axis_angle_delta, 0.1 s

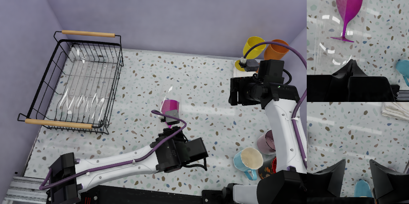R 359 -337 182, 54 6 -84, 10 -99 0, 56. L 193 -96 139, 64 -10 -76, 14 -96 24, 0. Camera 5 -14 867, 44 1 -90, 1 -100 0

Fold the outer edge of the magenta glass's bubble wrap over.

right position: 0.0 0.0 0.0; rotation: -0.24 -0.82 0.53 0.1; gripper: 5.6
left position: 3.3 1.8 -1.6; rotation: 0.95 0.26 -0.17 11.9
